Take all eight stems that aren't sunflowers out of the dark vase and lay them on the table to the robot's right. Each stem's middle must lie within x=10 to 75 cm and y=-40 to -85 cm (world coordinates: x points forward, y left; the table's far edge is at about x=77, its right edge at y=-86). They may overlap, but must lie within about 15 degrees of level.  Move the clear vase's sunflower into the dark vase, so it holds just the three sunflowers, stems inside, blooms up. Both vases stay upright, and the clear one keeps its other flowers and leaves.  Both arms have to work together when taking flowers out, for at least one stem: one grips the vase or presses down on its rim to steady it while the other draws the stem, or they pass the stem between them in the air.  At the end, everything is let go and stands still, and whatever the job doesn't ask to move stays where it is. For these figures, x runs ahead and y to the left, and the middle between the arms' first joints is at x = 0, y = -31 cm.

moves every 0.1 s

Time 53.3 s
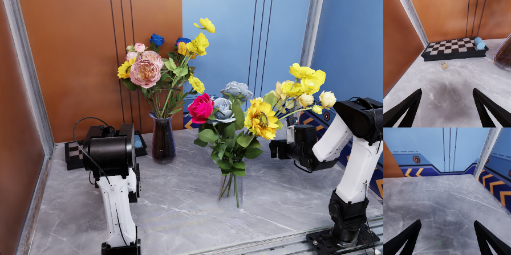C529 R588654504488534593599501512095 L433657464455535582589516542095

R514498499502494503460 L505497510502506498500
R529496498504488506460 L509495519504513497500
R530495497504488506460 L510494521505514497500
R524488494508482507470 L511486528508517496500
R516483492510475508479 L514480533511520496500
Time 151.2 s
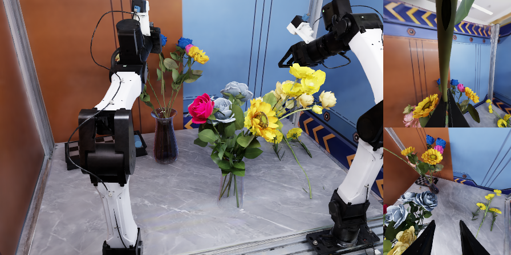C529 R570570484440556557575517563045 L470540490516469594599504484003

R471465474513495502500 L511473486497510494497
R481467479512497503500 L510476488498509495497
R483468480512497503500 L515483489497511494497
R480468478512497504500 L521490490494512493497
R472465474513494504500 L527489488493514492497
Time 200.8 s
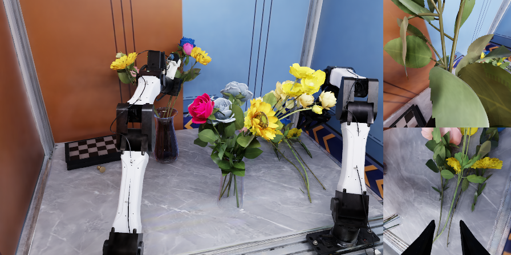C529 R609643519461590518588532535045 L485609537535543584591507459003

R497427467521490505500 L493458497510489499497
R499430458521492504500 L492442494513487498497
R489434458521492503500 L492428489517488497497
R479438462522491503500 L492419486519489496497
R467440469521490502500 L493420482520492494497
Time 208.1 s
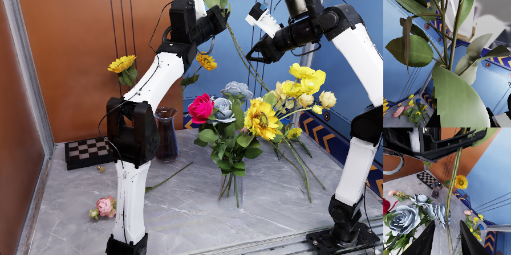C529 R542559473439550561555471578045 L525531488563472572555451432003

R490511516 L500501502
R490503515502499502500 L500501502
R490502515502500503500 L500501502
R492502514 L500501502
R492503514 L500501502
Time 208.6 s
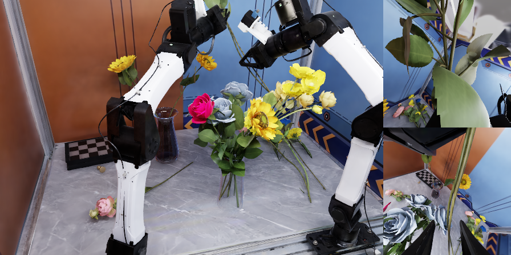C529 R539563476439550561554471579045 L526531488563472572555451432002

R493502513 L500501502
R493502513
R492504513
R491506514
R491506514
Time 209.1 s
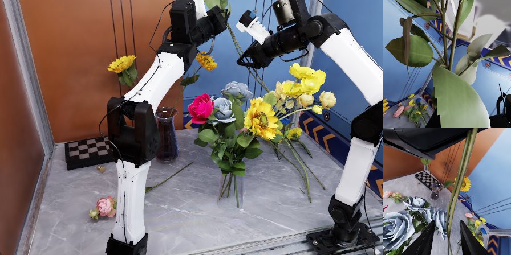C529 R537563478438548562555471578045 L526532488564472572555451432002

R492506513
R494506511
R496505510
R497505509
R497505509
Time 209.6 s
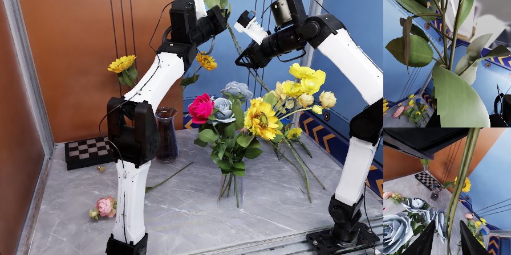C529 R536563479438548562555471578045 L526531488564472572555451432002

R497505508
R497504507
R497503504
R498502502
hold
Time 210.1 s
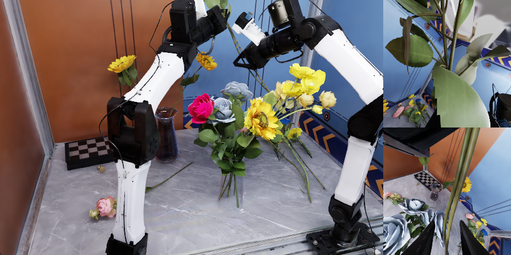C529 R535565481438548562555471578045 L526531488564472572555451432002

hold
hold
R501500500500500500460
R501500500500500500460
R501500501500500500474
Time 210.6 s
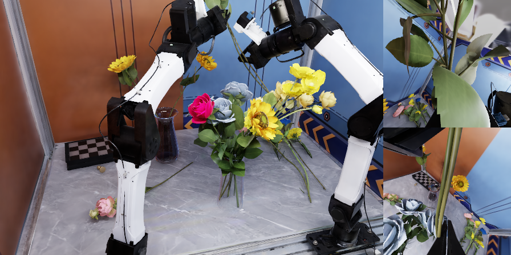C529 R536564483439548563557471577003 L526532488564473572555451432003

R497500496
R497501497
R497500497
R497501497
R498500497
R498500498
R498500498
R498500498
R498500498
R498500498
R498500498
R498500498
R498500498
R498500498
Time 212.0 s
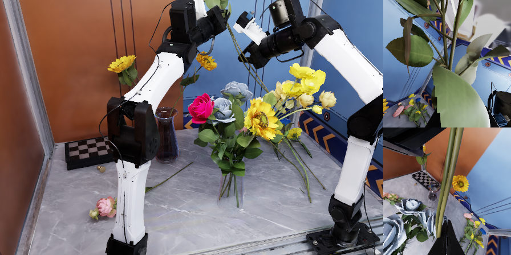C529 R536564483439548563556470577003 L526532488564473572555451432002

R499500498
R499500498
R508511504495500499499 L500499500500500500538
R518521510491500498499 L500499500500500500538
R529530517488501497499 L501500499500500501526
R531526520491505496499 L502502499
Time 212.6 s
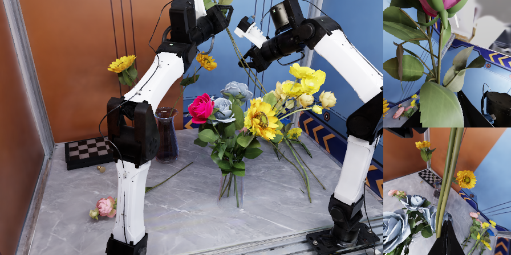C529 R538570483436554554552479583003 L525531489562472573556451433039

R533527519491505495499 L497506493
R535531518490505495499 L491507485
R542540522487507493499 L486508479
R536533518490507494499 L487498476502503500500
R532530513491505495499 L481492472504502500500
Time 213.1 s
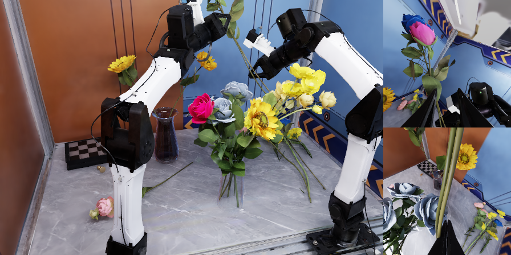C529 R547581488439564547554491584003 L523535485563475573556450434039

R532532512491504496499 L479496471503501501500
R538538513489504495499 L477507471
R534528512493505495499 L483506478
R532527508493504496499 L485509481498501506500
R532531506492503497499 L486512483495501511500
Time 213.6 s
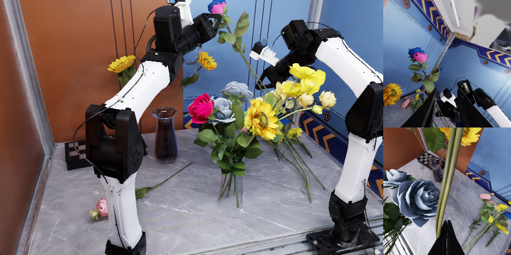C529 R554592490440571537555502584003 L516535477563474573558452434039

R538540506489504496499 L484522482492500515500
R534530505492505496499 L487522485491500513500
R532527501493504497499 L488528485490500514500
R533529498492503498499 L488536487489500515500
R539537497489504498499 L485543488487500517500
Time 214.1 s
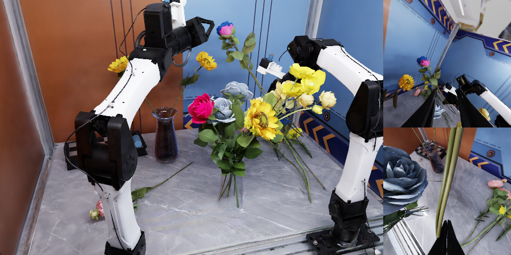C529 R563606491441576527557515581003 L510540472564488576566457438039

R534526497493504497499 L488538490489500514500
R532525493493503498499 L489541490488501515500
R532527491492503499499 L489546490487501515500
R538535488490504499499 L486552489486501517500
R533526490493503498499 L489543490488501513500
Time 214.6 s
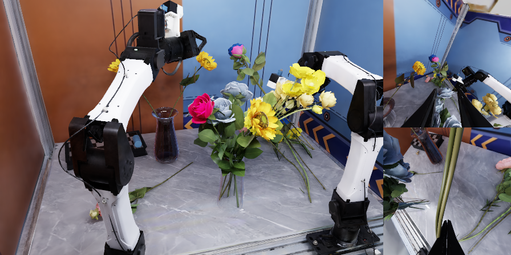C529 R572618489442579518560528575003 L505551470563506578574463443039

R530524487493502499499 L489543489489501514500
R530525485493502499499 L488545488489501514500
R535533481490504500499 L485550487487501516500
R530526484493503499499 L488542488489501512500
R528525483493503499499 L488542488489502513500
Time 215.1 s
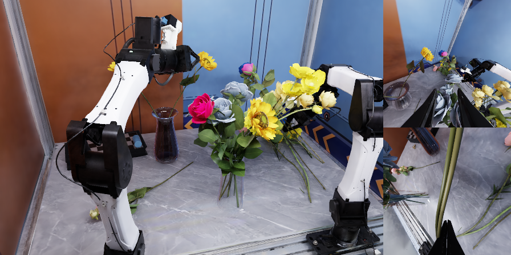C529 R580629485440579510562537569003 L501563468560523577580469448039

R528526481492503500499 L487545487488502513500
R532533477490504500499 L483549486487502515500
R528526481492503500499 L487542487489502512500
R525527481491502500499 L487543486488502512500
R523531480489502500499 L486544485488502513500
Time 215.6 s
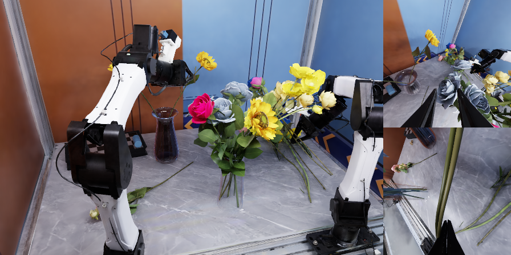C529 R588639480438579505563546563003 L496575467555539573583477450039

R526540475484503500499 L483548485487501515500
R522533478487502500499 L485540487489501512500
R517533482487501499499 L484543486488501513500
R513534485487500498499 L482547486487501514500
R512538486486500497499 L481551487486501515500
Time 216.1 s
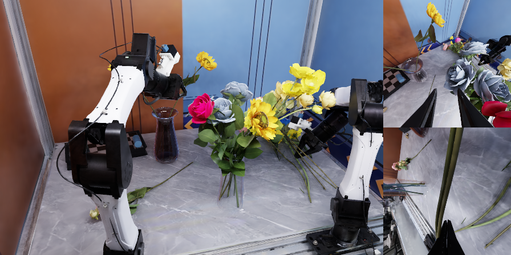C529 R591652476436577493563557553003 L491587465548554569586485451039

R512541487489500496499 L480555486484501516500
R513540489494500496499 L479557487483501516500
R513536490497500495499 L480557488483501516500
R513533492498500495499 L479560488482502516500
R513531494498500495499 L479560488481502517500
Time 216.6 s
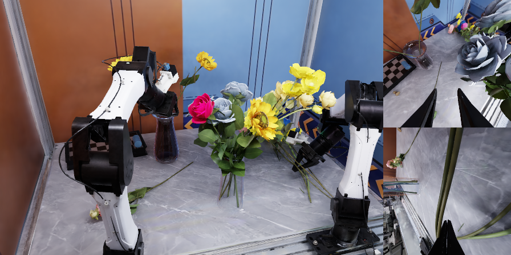C529 R591664475436576489563560549003 L484603463537571560587496451039

R513528494498500495499 L480556487482502516500
R513521492498500495499 L479556486482502516500
R513513491498500495499 L478557484482502516500
R513508490497500495499 L478552485482502515500
R512507489497500496499 L478553484482502515500
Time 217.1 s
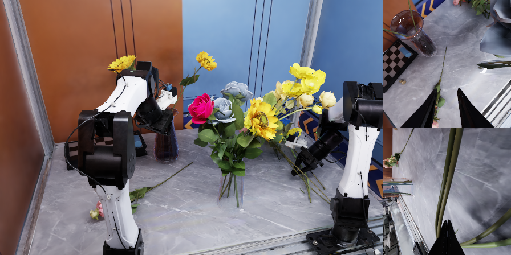C529 R591669476436576490563559551003 L478619462523585548586505449039

R512506488496500496499 L477553484481503516500
R512506488496500496499 L478550482482503515500
R511505489496500496499 L477550482481503515500
R508503491497500497499 L475551480480502516500
R504501493497500499499 L477547480481502514500
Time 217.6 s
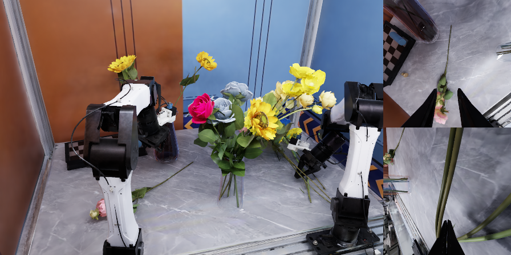C529 R594671474439578489565558549003 L471634461508594534582513445039

R501499495 L476549479481502515500
R500498498 L476546478481502515500
R499498499 L477543479482502514500
L483532481485501510500
L485527482487501508500
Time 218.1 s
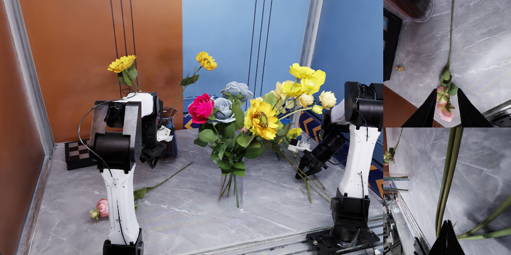C529 R594671473439578487565559548003 L465647459493598521578518440039

L486524482488501507500
L487525482488501507500
L488525481487500506500
L489522482488500505500
L490520482489500505500
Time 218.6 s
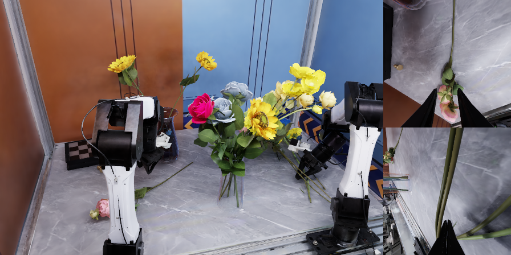C529 R594671473439578487565559548003 L462652458487598516575520438039

L491519482489500504500
L491519481489500504500
L491520481489500504500
L492517481490499503500
L494514482491499502500
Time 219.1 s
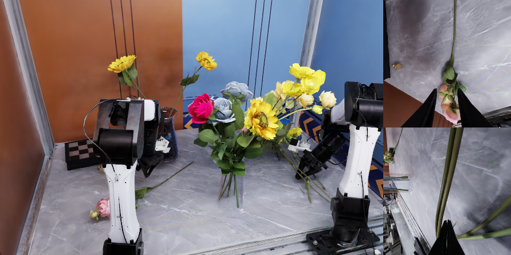C529 R594671473439578487565559548003 L460655458482598513574522436039

L495511482491499501500
L496511482491499501500
L496511482491499501500
L496511482491499500500
L497510482492499500500
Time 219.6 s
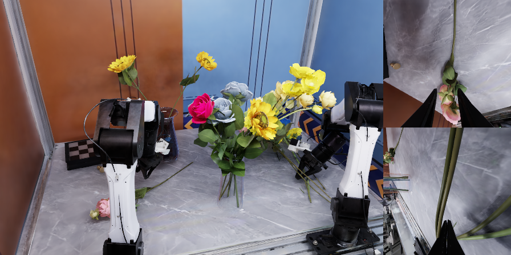C529 R594671473439578487565559548003 L459656457482598511574521436039

L498506486494499500500
L500503491496500500500
L500500496
hold
hold
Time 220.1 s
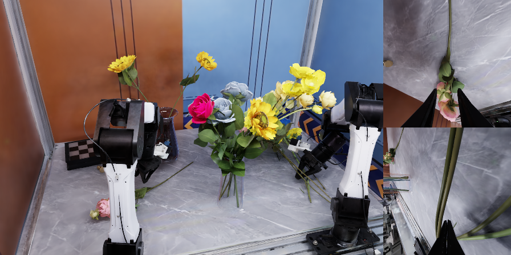C529 R594671473439578487565559548003 L459658454481598506574518435039

hold
hold
R500500501501500500529 L503513504498499498500
R500500501501500500529 L506526506496497497500
R506486502501500499520 L506535508496497496500
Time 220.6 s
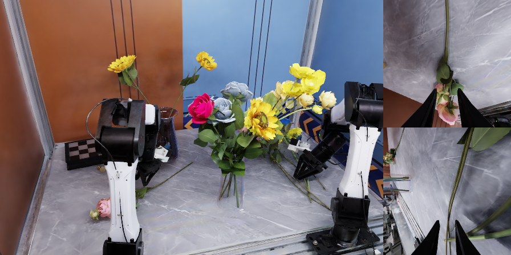C529 R594670473438578487565559548029 L459662453482598501574514435039

R511475503 L505534508498497496500
R513472503 L504524508501497497500
R513473500 L502517508503497498500
R510478494497497499500 L501513508503498498500
R509481493496497499500 L500512506503498499500
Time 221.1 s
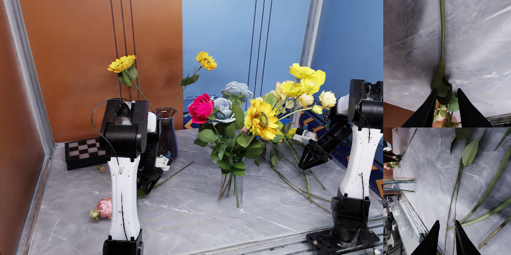C529 R598661476438578491566558548029 L460671454484599498575512435039

R508483494497497499500 L499511505503498499500
R508486493498497499500 L500509504
R507489493498497498500 L500507505
R506493494498497498500 L500508505
R504496495499497498500 L500510504
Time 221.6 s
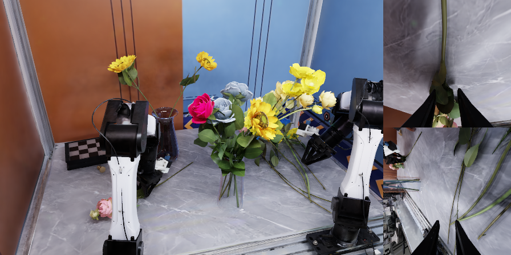C529 R599656475437577490565559547029 L459674454484599499576512436039

R504499495499497498500 L500511503
R504500496499497497500 L500511503501499499500
R504500496499498497500 L500508504
R505500497499498497500 L500505504
R504500498499498498500 L501503504
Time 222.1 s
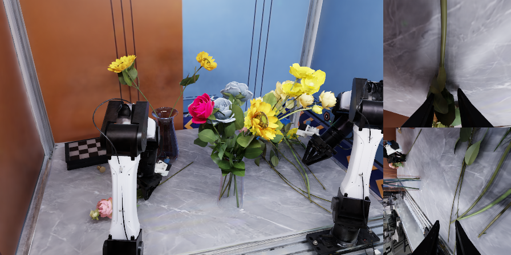C529 R600656474438578488565559548029 L459677454484599499576512436039

R503499499 L501502504
R502500499 L501502503
L501502503
L501501502
L501501501
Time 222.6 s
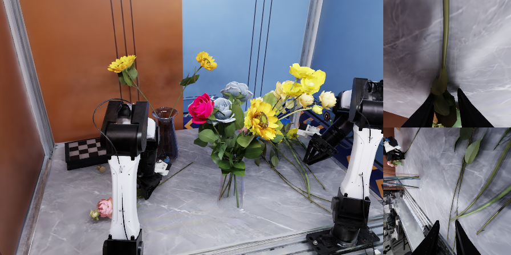C529 R601655474439578488565558548029 L459677455484599500576512437039

hold
hold
hold
L500500500500500500460
L500500500500500500460
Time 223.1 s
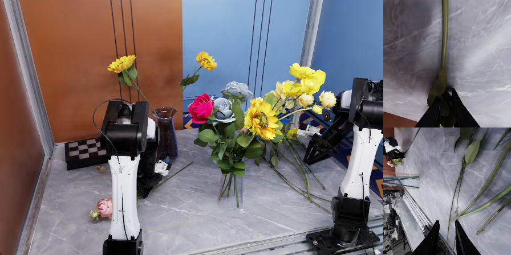C529 R601655474439578488565558548029 L459677455485599500576512437012

L500500500500500500482
L500500500500500500494
L500500500500500500494
L500500500500500500494
L501490499
L501480499
L500470500
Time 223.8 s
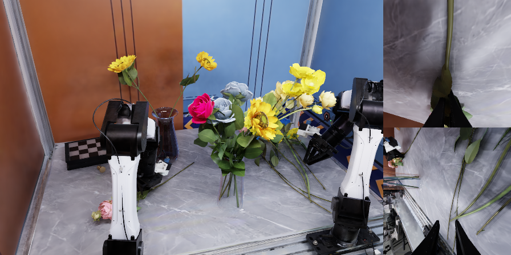C529 R601655474439578488565558548029 L459677455485599499576511437006

L500461500
L500454502
L500452501
L500461500
L500473498
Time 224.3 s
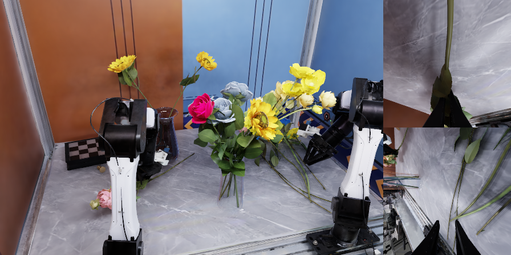C529 R601656474439578487565559548029 L459667456485599499577511437006

L500482497
L500485499
L500485501
L500485502503501500494
L500485503503501500494
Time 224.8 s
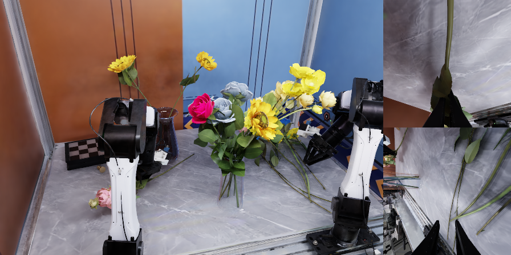C529 R601656474439578487565559548029 L459665454485599498577510436006

L500489504503501500494
L500494502
hold
hold
hold
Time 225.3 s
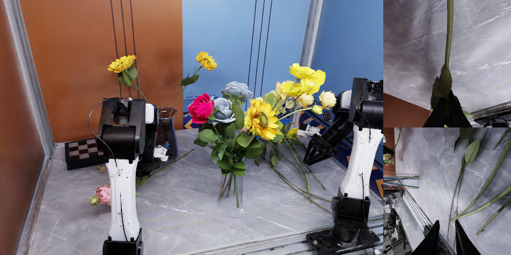C529 R601656474439578487565559548029 L459662455485599500576512436006

hold
hold
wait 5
R483483504502505503516 L504479502506499497494
R467466507504509505516 L507456503511498493494
R455450509505513507509 L510435503517498490494
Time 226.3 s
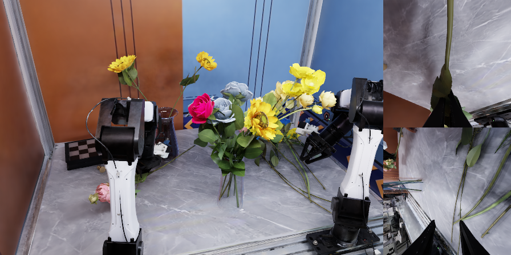C529 R596652475436577490566560545045 L460656456488599506577513437006

R449438509507514509500 L512423503520498488494
R451433509506515511500 L514424500520498488494
R454433508504516512500 L516430496517498487494
R456433505502515512500 L520435492516499486494
R457432503501514512500 L522435490516500486494
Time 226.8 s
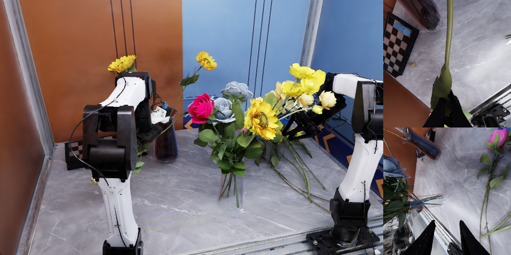C529 R578628477428569505565565538045 L465626455501595532579519442006

R458430500500512513500 L528436486517502486494
R459429498500512513500 L533436483517504486494
R460429495500511514500 L538439479517506486494
R461429493500510514500 L541441477516508486494
R462428491500510514500 L543445475515509486494
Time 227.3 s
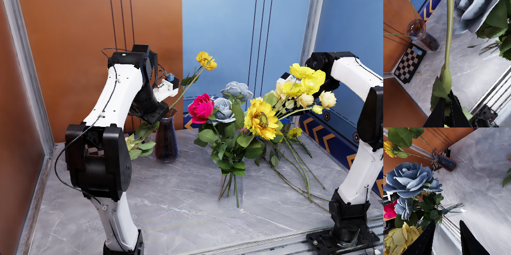C529 R563604474420559512559575529045 L476601447516583553577522440006

R463427490500509514500 L544446474515510486494
R464427487500509515500 L545449472514512486494
R465426485500509515500 L545451470514513486494
R469434485500509515500 L541458472512513487494
R474440486501509513500 L536466474509512489494
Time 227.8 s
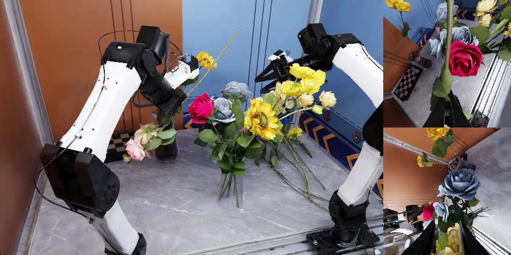C529 R549581467412546513548585521045 L493583433538570561568524430006

R478447489501509512500 L532470478508511490494
R486459495503508509500 L523478487506508492494
R486459493504508509500 L521478486506508492494
R485457490504508510500 L523476483506510491494
R481449483505507512500 L528472478507512490494
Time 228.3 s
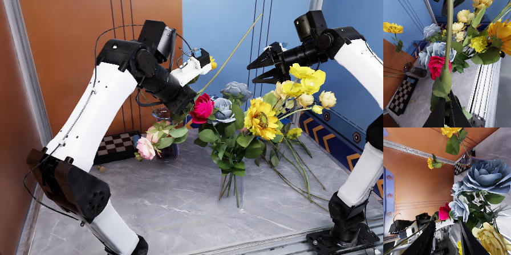C529 R541570461410540514542590513045 L502577424551564558558524422006

R487454488507507511500 L522475484506509491494
R489454487506508513500 L520475484506509491494
R488453486505509514500 L521475483506510491494
R484449480504508515500 L525473479507513491494
R489453487505508514500 L520476484506510491494
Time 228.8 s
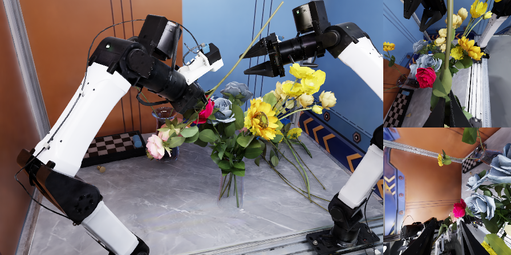C529 R533560452407533514534593509045 L509571414563558552546525415006

R492452486504509516500 L519474485506509491494
R491452484503509517500 L520473483506510490494
R488447476502508519500 L524469479507513490494
R494452484504508517500 L519474487506509491494
R497450484503510519500 L518473487506509491494
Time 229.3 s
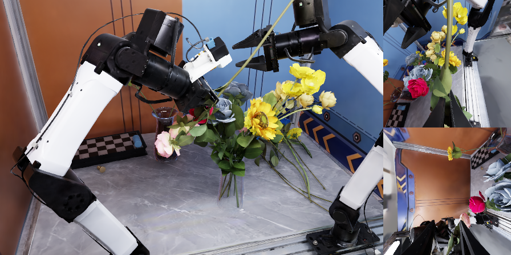C529 R527552443404525515526597504045 L514566405573552544534527410006

R498449481501510520500 L520474486505510491494
R495445472500509522500 L524471480506513490494
R500450483501509520500 L520475487505510491494
R505449485499510521500 L520475486505510491494
R507449481497510523500 L521473484506511491494
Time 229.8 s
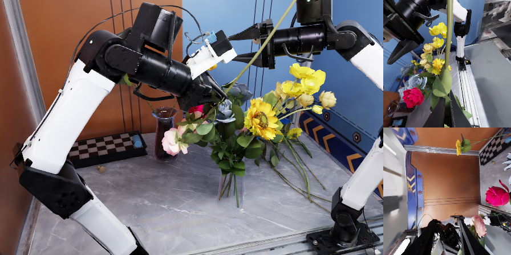C529 R522545432403516516516599498045 L518560396582547534522529407006

R507446471496509525500 L524470478506514490494
R510450481497509522500 L520474487505510491494
R514454485495510522500 L520475487506509491494
R514457483493510522500 L522474483506511491494
R515455472491508524500 L525471476507514490494
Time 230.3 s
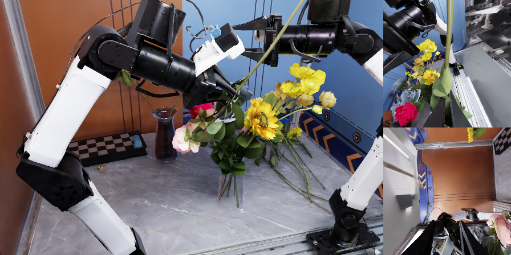C529 R521536417401502515501600493045 L522555387589542520507531405006

R516460484492509521500 L521474486506509491494
R519462489490510520500 L520475486506509491494
R520464487488510520500 L521474482506510490494
R522463476486507521500 L523471475506513489494
R520468488489508519500 L520475483505510490494
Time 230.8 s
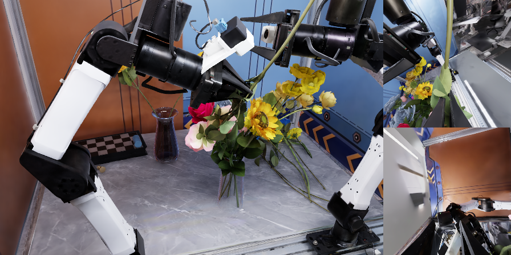C529 R523529401401490514488598484045 L527550377593537507492536407007

R522468492487509518500 L520474483505509490494
R524469489484509518500 L521474479506510490494
R528466478482506519500 L523471471506513489494
R528469477480506518500 L524471468506514488494
R526472481479507516500 L524471468506513488494
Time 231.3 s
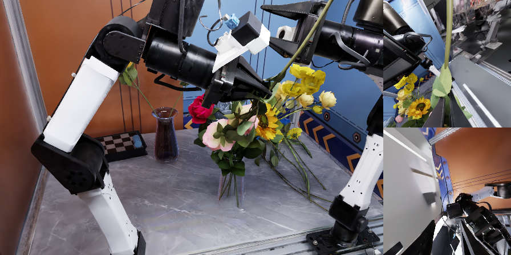C529 R529522387404477515474592470045 L533546366594533492478541412007

R525476480479507513500 L523471467506513487494
R524480480478506511500 L519475479505508489494
R525483480477505509500 L515480490503503491494
R525485484477505508500 L511482498501500492494
R525488483475503507500 L509484500500500492494
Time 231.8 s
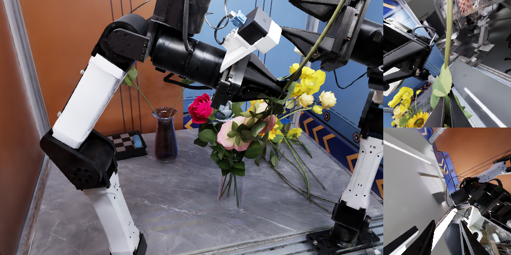C529 R535517369406470517466581453045 L536543359594530484471546416007

R525490483474502506500 L509485500500500493494
R523491488475502504500 L509486499500500493494
R521496488474501504500 L509488499500500494494
R518501488474501503500 L507490500499500495494
R516505486475500502500 L506495500
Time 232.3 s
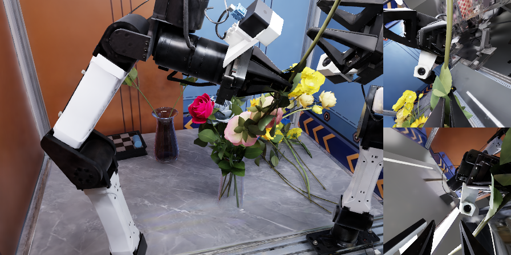C529 R541516355407469522463565434045 L537539359596524484474548416007

R512510488478500501500 L504499499
R509512493482500500500 L502502500
R507512497485501500500
R505511496487500500500
R505509496489500499500 L499501501
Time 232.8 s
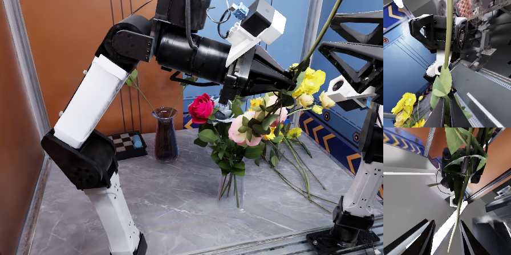C529 R542519348408471527461552424045 L538539358596523483473548417007

R505508497491499499500 L499502501
R505507499492499499500
R505507498493499498500
R504508496494499498500
R504508494495499498500 L498499501
